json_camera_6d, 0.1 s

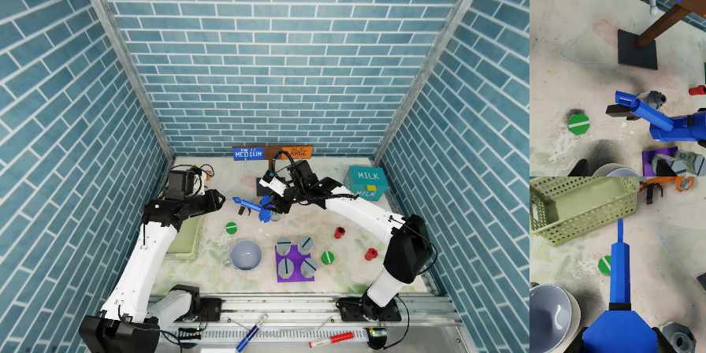R 12 94 797, -74 28 61, 35 -61 71, 46. L -163 83 742, 37 0 93, 89 -30 -35, 49. Camera 883, 1 -64 -77
{"right": {"position": [0.012, 0.094, 0.797], "rotation": [-0.574, -0.737, -0.357, 0.349, -0.615, 0.707], "gripper": 0.046}, "left": {"position": [-0.163, 0.083, 0.742], "rotation": [-0.281, -0.953, 0.115, 0.886, -0.304, -0.350], "gripper": 0.049}}

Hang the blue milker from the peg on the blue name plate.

{"right": {"position": [0.003, 0.071, 0.767], "rotation": [-0.399, -0.854, -0.332, 0.552, -0.513, 0.657], "gripper": 0.000}, "left": {"position": [-0.142, 0.075, 0.741], "rotation": [-0.461, -0.882, 0.099, 0.745, -0.446, -0.497], "gripper": 0.048}}
